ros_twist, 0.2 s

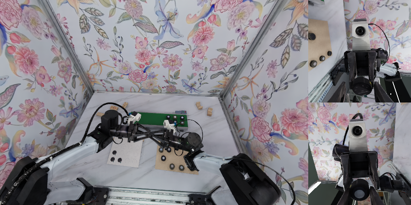R 237 -8 238, 17 98 13, -5 14 -99, 28. L 243 19 239, 3 -98 -17, 1 -17 98, 43. Camera -44 -36 809, 65 4 -76, 6 -100 -1

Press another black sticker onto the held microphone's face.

right_twist: {linear: {x: -0.003, y: 0.003, z: 0.000}, angular: {x: 0.00, y: 0.00, z: 0.00}}
right_gripper: {position: 0.022}
left_twist: {linear: {x: -0.002, y: 0.022, z: 0.003}, angular: {x: 0.00, y: 0.00, z: 0.00}}
left_gripper: {position: 0.044}
